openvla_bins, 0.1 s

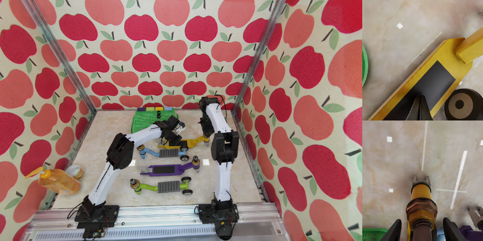R 159 74 923, 10 66 74, 13 73 -67, 51. L -17 144 996, 42 46 78, 72 35 -59, 0. Camera 879, 2 -66 -75

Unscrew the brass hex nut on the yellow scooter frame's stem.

128 128 128 128 128 128 52 128 128 128 128 128 128 0
